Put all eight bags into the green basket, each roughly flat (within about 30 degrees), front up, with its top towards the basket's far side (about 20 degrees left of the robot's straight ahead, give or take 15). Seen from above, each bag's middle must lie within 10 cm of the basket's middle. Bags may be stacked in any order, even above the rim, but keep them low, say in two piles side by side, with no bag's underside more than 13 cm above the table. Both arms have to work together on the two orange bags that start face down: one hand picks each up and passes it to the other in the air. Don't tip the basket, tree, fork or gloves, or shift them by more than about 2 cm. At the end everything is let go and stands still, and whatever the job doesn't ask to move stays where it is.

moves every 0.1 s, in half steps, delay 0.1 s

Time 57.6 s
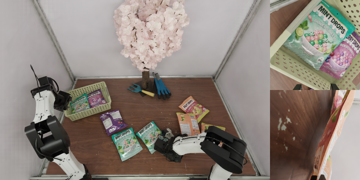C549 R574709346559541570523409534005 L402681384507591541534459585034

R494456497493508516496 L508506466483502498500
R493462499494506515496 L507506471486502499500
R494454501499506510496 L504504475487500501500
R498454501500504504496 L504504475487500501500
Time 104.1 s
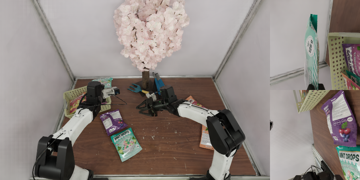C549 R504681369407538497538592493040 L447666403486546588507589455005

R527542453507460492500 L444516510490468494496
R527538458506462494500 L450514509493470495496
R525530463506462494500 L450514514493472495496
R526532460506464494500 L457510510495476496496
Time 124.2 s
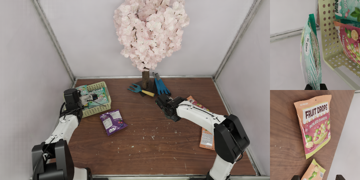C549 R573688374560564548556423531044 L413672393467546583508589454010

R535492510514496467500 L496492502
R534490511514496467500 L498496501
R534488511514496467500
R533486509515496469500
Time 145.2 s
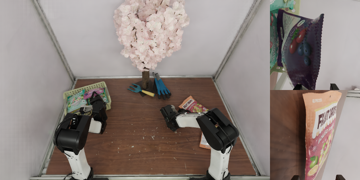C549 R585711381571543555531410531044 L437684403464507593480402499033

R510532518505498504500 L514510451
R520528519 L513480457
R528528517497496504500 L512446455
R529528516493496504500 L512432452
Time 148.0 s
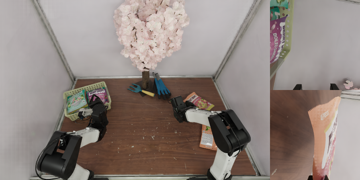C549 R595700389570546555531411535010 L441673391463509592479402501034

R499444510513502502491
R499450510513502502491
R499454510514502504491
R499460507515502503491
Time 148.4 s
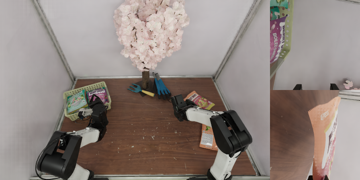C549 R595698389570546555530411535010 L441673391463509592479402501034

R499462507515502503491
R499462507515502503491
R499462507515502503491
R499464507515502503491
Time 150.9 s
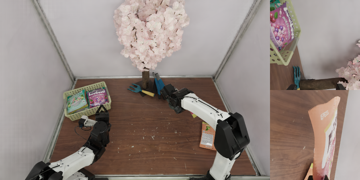C549 R576683380557571542573433514010 L455673368483510598519403513048

R434528413463528545491 L531528435482518555506
R432526414462528544491 L531532435482516558500
R429524420462528544491 L532532437484516562506
R425522422462528544491 L533530439486516562500
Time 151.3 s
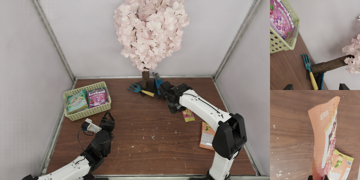C549 R564680373540586532590456505010 L464673357495511599545412513056

R423522426462528544491 L530530442489516563506
R421522427462528544491 L528530448491514562500
R419520432462526544491 L529528452494514563506
R417518436462526544491 L530526454495514562500
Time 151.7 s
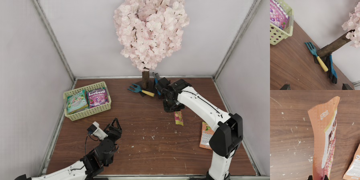C549 R554679369524594524597476496010 L472674349503513599565425507062

R414516440462526544491 L531524458498516563500
R412516443462524544491 L535522460500516562500
R411516446462524544491 L538518465503516560500
R409514450465522544491 L542512468505516559500
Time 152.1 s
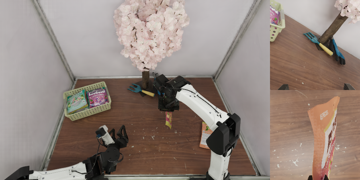C549 R543677367505599517599498484010 L480678342512515598584446498065

R406512454465522544491 L545504473508518555500
R403510457468522545491 L548494476512518551500
R403508464468520545491 L549490477512518546500
R409510468470518541491 L547488481513516541500
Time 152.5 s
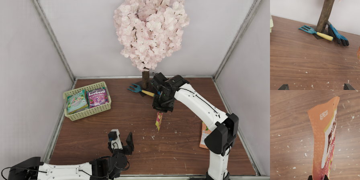C549 R530675364484598511594519470010 L489681336520518596596477484065

R421510473474514535491 L538484486512512530500
R431512474476510531491 L531484490511510524500
R437514473476508527491 L529484491511510519500
R444516474477504524491 L527484492509508516500
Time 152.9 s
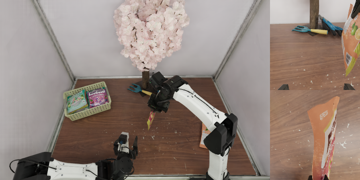C549 R523673365472595510588530462010 L494682334524518595597494476065

R452518471477502520491 L524484494508508514500
R457520471477500517491 L522484495506506511500
R463524470478498514491 L517484498506504506500
R467524468479496512491 L518488495506504506500
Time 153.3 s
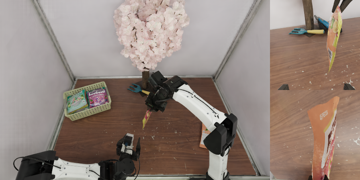C549 R518672365464593511582537457010 L498682333527517595596504472065

R469526469478494510491 L518488495506506506500
R473528467479494507491 L519488494504506507500
R475528468479492507491 L514486497
R478530469481492506491 L511486499
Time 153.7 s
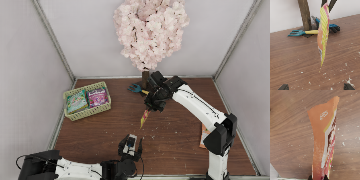C549 R517671365462592511581538455010 L499682332529517594595509469065

R480530468480492504491 L506488499
R481530469481490503491 L506490499
R482530467481490503491 L504490500
R485530469481490503491 L506490499
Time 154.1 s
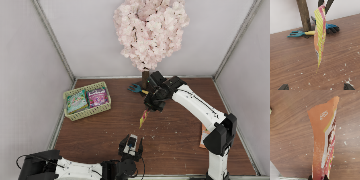C549 R515672364461592509580539455010 L500681332529516594595510469065

R489522476485494501491 L504492500
R494510485490496503491 L502496499
R500500491
R502496495
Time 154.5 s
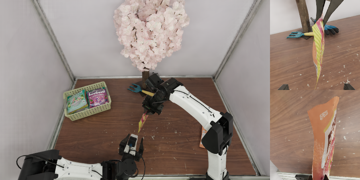C549 R514675362460592502581537454010 L501681332529516594595509469065

R503496496
R504496498
R504496500
R503496501
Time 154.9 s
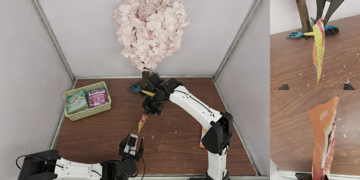C549 R513675361459591501581536454010 L500681332529516594595510469065

R503496501
R503496501
R503496501
R503496501
R503496501
R501496502
R502494504
R501494502 L504504511
R501494502 L508508523
R501494502 L514514542502502499494
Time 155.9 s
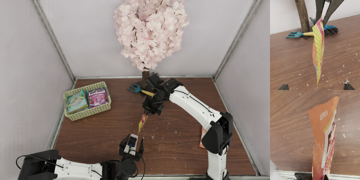C549 R514676361460592500581536454010 L501681332530516594594509468065

R501494502 L520518557503502501494
R501496502 L525514562504504498493
R501496502 L528506560503506496500
R501496502 L528494551503508494500
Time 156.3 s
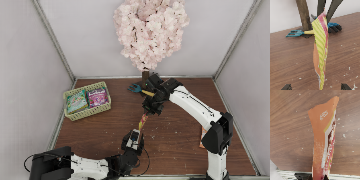C549 R514676361460592500581536454010 L502686341528518594594512469057

R501496502 L530486545504506491500
R501496502 L524486528505506493500
L516490516504504495500
L509492509503504496460
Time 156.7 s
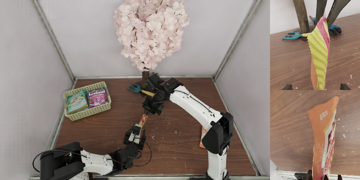C549 R514675361460592501581536455010 L505686346530517594594510468056

L505492509504500498460
L502494508504500498462
L500494509504498498483
L501494506504500498492
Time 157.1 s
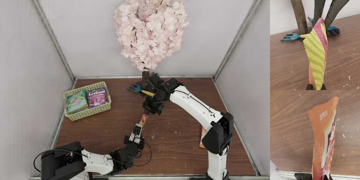C549 R514675361460592501581536455009 L506685347531517594594510467008

L500494504502500499494
L502494504502500499494
L501496502501500497494
L501496502
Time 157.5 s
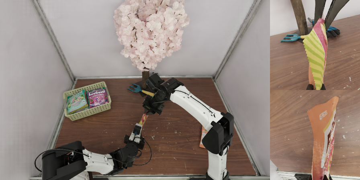C549 R514675362460592502581537455009 L506685347531516594594510467007

L501496502
L501496502
L500496500
L502496499
R498500496
R501496497498500501532
R503492496498500501532
R516466496499500498524 L492494507501496493493
R533440498 L484492513499492489493
R536442499 L482494512499492489493
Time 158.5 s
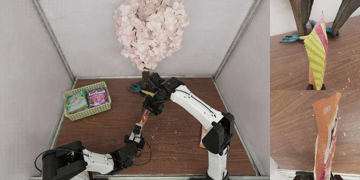C549 R514671361458591502581538455039 L506685348532515594594509467008

R553470493500498491500 L467488523497488479493
R573498487497496486500 L454482532498484467493
R585516488499494482500 L440476540497480458493
R590526485504494482500 L434476538497480454493
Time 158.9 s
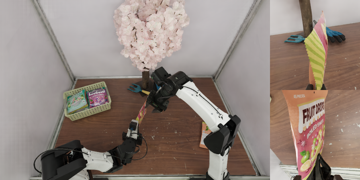C549 R521664360459591503581538456039 L500682354524513596597497476008

R588536486506492481492 L435480536497480454493
R587538493507492480492 L437482535497482454493
R583538502511492483491 L437486535497482454493
R585540506513492482500 L437488535498482451493
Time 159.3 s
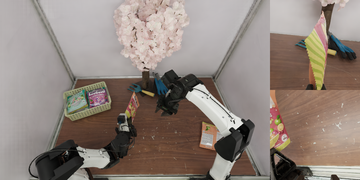C549 R532666356463593501584534459031 L491679361516509598597478487008

R584540504513492482494 L437490535498482451493
R584536504513492482500 L439490534498482451493
R584536504512492480494 L440490535498482451493
R586538503512490480495 L442488536497482449493
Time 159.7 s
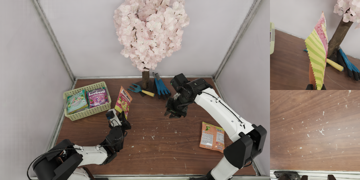C549 R543670354467594504587532462024 L481677368505507600590457499008

R586540503511490478494 L444488540497482449493
R587540500511490478500 L447486541497482449493
R587538500511490478494 L447492541497484449493
R588538497511490478495 L447500541496484452493
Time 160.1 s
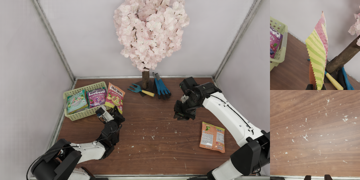C549 R556675352474596507590527467016 L469675376493507600574434510008

R588538497511490478494 L445504542496482452493
R588538497509490479500 L448510542495482453493
R588538497509490479500 L449516544492482452493
R588540497509490479500 L448522542492484452493
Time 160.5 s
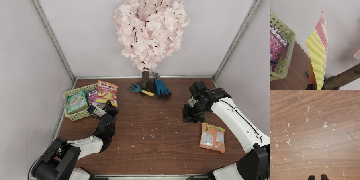C549 R567678351478597511592524470010 L460673382484507598557419516008

R587540496508490477500 L446524543492482452493
R587538496506488478500 L445528542492482452493
R588538495506488478500 L448530542490482453493
R588540495506488478500 L448530542492482452493
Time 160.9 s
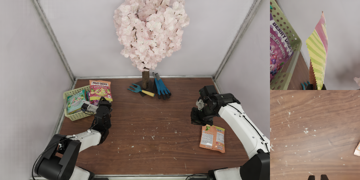C549 R578681350484598514594520474010 L450674390475513596534409521008

R588540490506488478500 L447530541491482450493
R586538491506488478500 L447532541491482450493
R587536493506488478500 L448534538490482453493
R586538491506488478500 L451534536491482455493
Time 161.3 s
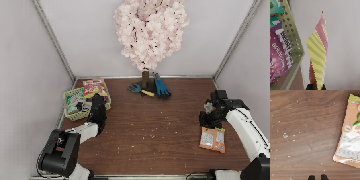C549 R592686348490598519596514477010 L440675398468521592506403524008

R586538491505488479500 L468532525490486465493
R582536491505488479500 L482530512491492475493
R562528496502488483500 L494524501491496484493
R553528496500490484500 L496522497492498490493
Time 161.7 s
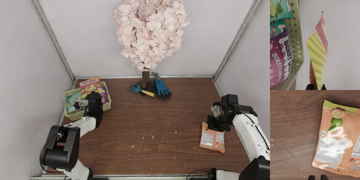C549 R603690346495597522598509481010 L436678402467527590491404525008

R547526495501490486500 L496516497493498495493
R550528491499494487500 L497512499495498498493
R544526489499494487500 L497510499
R535520492499496489500 L499510498
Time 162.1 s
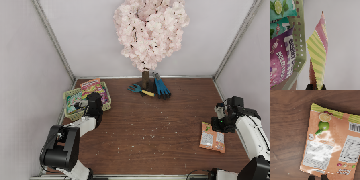C549 R608691346498597524599506484010 L435679402467528590489404526008

R530520493497496490500 L499508498
R530520493497498490500 L499506498
R531522490495498491500
R533524489495498491500
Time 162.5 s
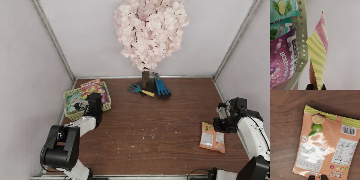C549 R611692346499597526599504486010 L435680402467530589489405528008

R528522489495500491500
R522522490495500491500
R518520490494500494500
R516518491494500494500
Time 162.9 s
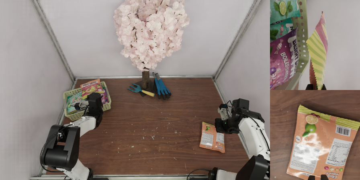C549 R613693346501597526599502487010 L435680402466530589489405528008

R516518491494502494500
R513518491494502494500
R513518491494502494500
R511514491494502497500
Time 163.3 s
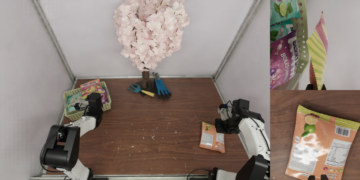C549 R613693345502597526599502487010 L435680402466530589489405528008

R509508495
R505506497
R502506499
R500506500
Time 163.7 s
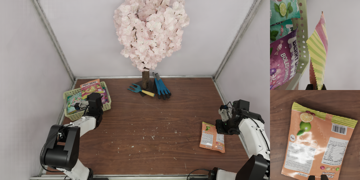C549 R615694345503597525599500486010 L435680402466530589489405528008

R499506498
R499504498
R499500498
R498500501
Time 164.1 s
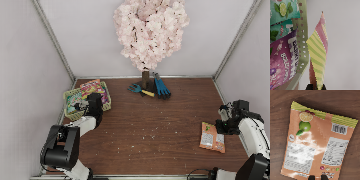C549 R615695345503597524599500486010 L435680402466530589489405528008

hold
R498512501 L500510500504498498493
R500524500 L499522498504498495493
R500548500 L496536502506496494493
R499562503502498499500 L494548501508496493493
R501568506 L495548498506496494493
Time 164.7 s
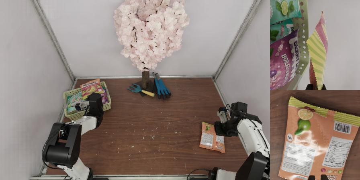C549 R614700343503598522599501486010 L435682403466529589487404526008

R504566511505496497500 L495542496504498495493
R505554518508496498500 L499520489502498495527
R507546521510498497500 L500508484497498495527
R507536521510498497500 L507512467484500491519
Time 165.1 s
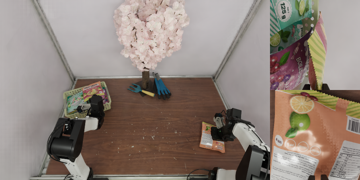C549 R614713342502598520599501488010 L435687404465528589485404524033

R506530519510498497500 L511520450471500489500
R501522522505500497500 L511516446469500490500
R494522522 L514518451470502491500
R483522528 L516500455474502494500
